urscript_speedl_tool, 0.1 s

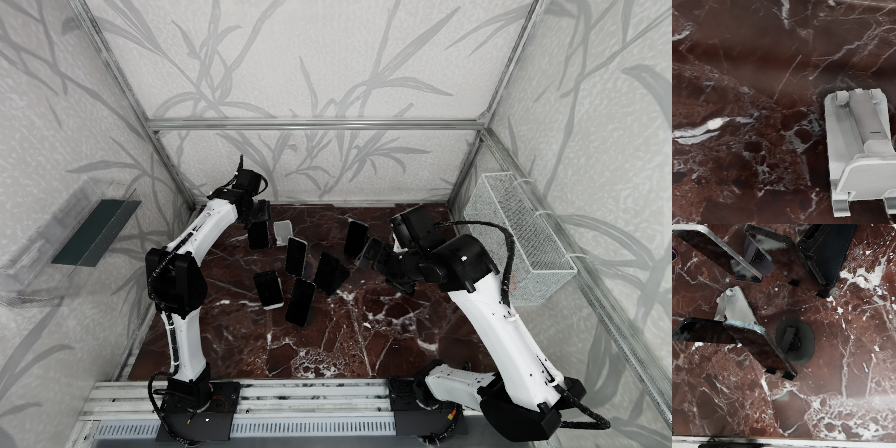R 91 557 328, -42 82 39, 80 54 -26, 93. L -277 706 637, -9 83 55, 99 1 14, 71. Camera 890, 0 76 64, 100 0 0

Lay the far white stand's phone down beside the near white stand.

speedl(in_tool([0.000, 0.000, 0.000, 0.00, 0.00, 0.00]), a=5) # right
rq_move(2) # right
speedl(in_tool([-0.205, -0.148, 0.046, -0.07, -0.80, 0.04]), a=5) # left
rq_move(105) # left
